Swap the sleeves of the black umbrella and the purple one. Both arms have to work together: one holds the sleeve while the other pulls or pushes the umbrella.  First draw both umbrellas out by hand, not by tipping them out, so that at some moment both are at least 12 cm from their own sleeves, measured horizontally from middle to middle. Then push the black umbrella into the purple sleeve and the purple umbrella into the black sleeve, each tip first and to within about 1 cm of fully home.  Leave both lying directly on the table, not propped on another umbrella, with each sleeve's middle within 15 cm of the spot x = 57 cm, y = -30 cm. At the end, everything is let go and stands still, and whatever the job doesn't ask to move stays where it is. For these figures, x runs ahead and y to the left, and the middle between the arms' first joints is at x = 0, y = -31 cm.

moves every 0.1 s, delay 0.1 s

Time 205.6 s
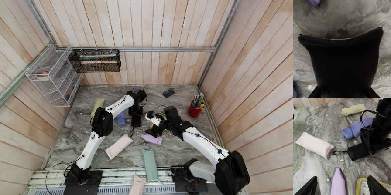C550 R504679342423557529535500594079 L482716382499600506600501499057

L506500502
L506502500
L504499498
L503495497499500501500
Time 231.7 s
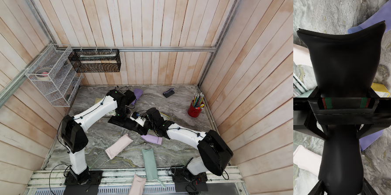C550 R482685345422555528535501594051 L462684352493600502534501594057

R502496497497504493490 L498498500503495507500
R504495498498504495490 L497495502503495505500
R506496500500503498490 L497494504503495502500
R507495499 L496493504503495501500
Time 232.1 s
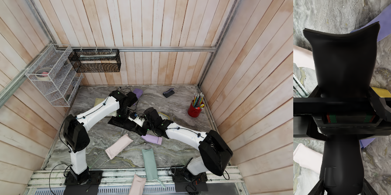C550 R481685344425560528536501593051 L462686351487599502534503594057

R508495499 L494493504503495500500
R509496498 L493493505503495501500
R509496498 L492493505503496501500
R510496498 L490493505503496501500
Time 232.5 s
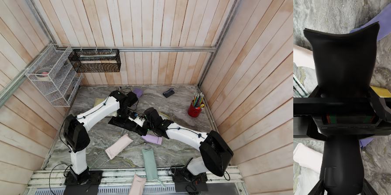C550 R482685344426561529537501593051 L463686351488599502534503594057

R511496498 L488493505503496501500
R512496497 L487493506503496501500
R512496495 L485492506503496502500
R512496495 L482492507503496502500
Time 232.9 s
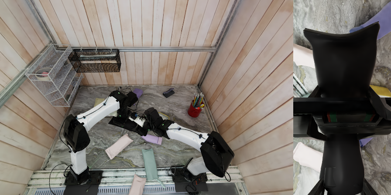C550 R483684343427561529537501593051 L463686351489599501534503594057

R512496496 L480492508504496503500
R512496496 L478492509504495503500
R512496496 L476491509504495504500
R512496495 L475492508504495504500
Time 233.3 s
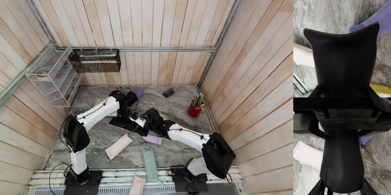C550 R484684343427561529538501593051 L464686351491600501535503594057

R513496495 L473492509504494505500
R513496495 L472491509504494505500
R513496495 L471491510504494506500
R513497495 L469491510504494506500
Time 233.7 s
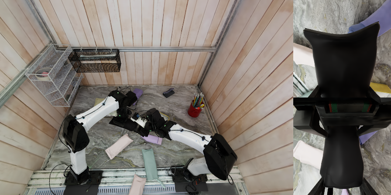C550 R485684343427561530538500592052 L464685351492600501536502593057

R514497494 L467491510504494507500
R514497494 L465491510504494507500
R514498493 L463492510504494508500
R514498493 L461492510504494509500
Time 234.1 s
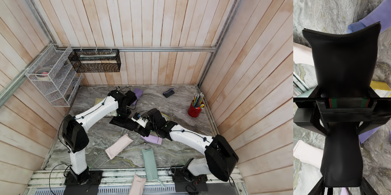C550 R486684343427561531538500592052 L464685351495600501536501593057

R515498492 L460492510504494510500
R515499492 L459492511504494510500
R515499492 L458492511505493511500
R515499492 L457493511505493511500
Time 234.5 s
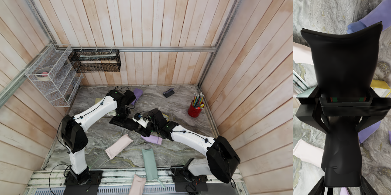C550 R488683342426560531538500592052 L464685351497600500536501593057

R516500492 L456493511505493512500
R516500492 L456493512505494512500
R516500492 L455493512505494513500
R516501492 L454493512504494513500
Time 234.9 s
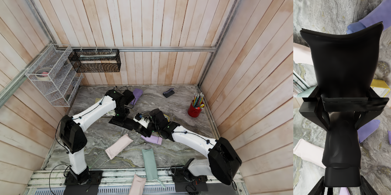C550 R489683342426560531538500592052 L463685352498600500536500593057

R516501492 L454493511505493513500
R515501492 L455492511505493513500
R514501492 L457492510505494513500
R515501492 L458492510505494512500
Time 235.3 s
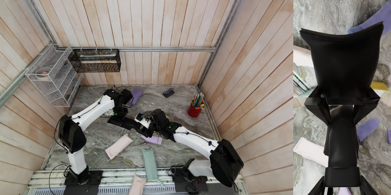C550 R491683341426560531538499593052 L461685353498600500536501593057

R515502492 L458492510505494512500
R515502492 L458492510505494512500
R516502492 L458492510505494512500
R517502491 L456492510505494512500
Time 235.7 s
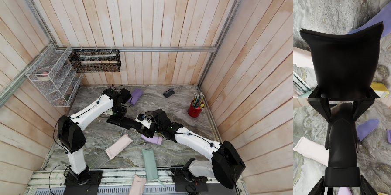C550 R492682341426559531538499593052 L459684353498600500535501594057

R519502490 L455492511505494512500
R520503489 L453492511505494513500
R519503490 L453492512505494513500
R518504490 L452493511505494514500
